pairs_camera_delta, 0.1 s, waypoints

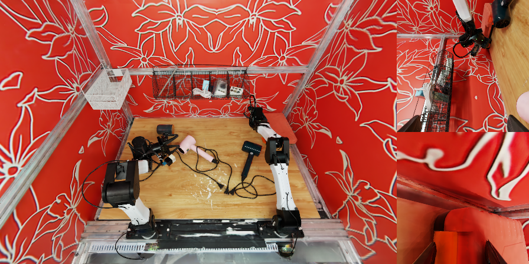R 451 -98 1170, 48 -23 85, 70 -48 -53, 47. L -114 49 836, 91 -32 27, 1 66 75, 85. Camera 877, -1 -65 -76

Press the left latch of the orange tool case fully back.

R: position x=-1 y=+2 z=+1 rotation rx=-1.0 ry=-0.3 rz=-0.4 grip=-8 | L: position x=+1 y=+0 z=+0 rotation rx=-0.1 ry=-0.1 rz=-0.1 grip=+1
